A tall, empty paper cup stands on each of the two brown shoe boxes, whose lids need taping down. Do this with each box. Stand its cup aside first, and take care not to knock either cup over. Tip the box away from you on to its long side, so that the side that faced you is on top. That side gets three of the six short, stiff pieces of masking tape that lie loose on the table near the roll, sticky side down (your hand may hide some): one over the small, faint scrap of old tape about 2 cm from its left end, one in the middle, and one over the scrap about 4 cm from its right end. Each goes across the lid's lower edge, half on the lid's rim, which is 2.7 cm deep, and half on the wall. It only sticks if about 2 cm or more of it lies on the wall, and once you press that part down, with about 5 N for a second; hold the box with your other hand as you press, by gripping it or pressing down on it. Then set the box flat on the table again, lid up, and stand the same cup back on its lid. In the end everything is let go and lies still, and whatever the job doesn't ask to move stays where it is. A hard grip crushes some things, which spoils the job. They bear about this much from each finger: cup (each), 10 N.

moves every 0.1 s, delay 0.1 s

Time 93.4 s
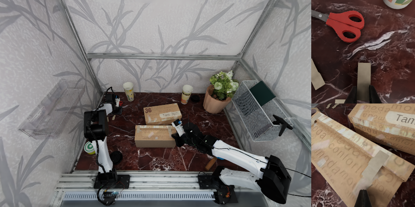C549 R527685347443566549576521562000 L427710414505585553600498494017

R503506497498500498500 L546461468505498500500
R503506497498500498500 L543470463502496500500
R503506497498500497500 L539476461500494500500
R503506497498500497500 L537477461499493500500
R503506497498500497500 L536475461500493500500
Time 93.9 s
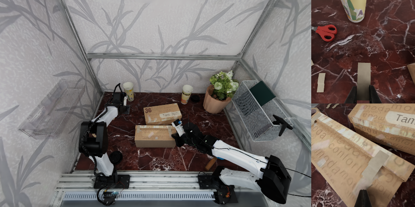C549 R527685347443566549576521562000 L447690401507579561600499490017

R503506497498500498500 L531482464499493500500
R503506497498500498500 L526489467499493501500
R503506497498500497500 L522496470498493501500
R503506497498500497500 L522501471498493502500
R503506497498500497500 L523502471498493501500
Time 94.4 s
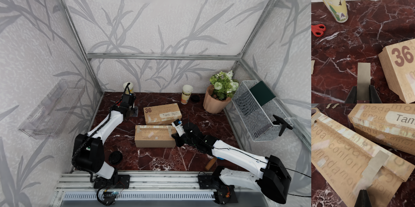C549 R527685347443566549576521562000 L463678388507577563600498491017

R503506498498500498500 L523501472499493501500
R503506498498500498500 L523504472500493501500
R503506497498500497500 L523506472500492502500
R503506497498500497500 L524509472500492502500
R503506497498500497500 L513509482500492502500
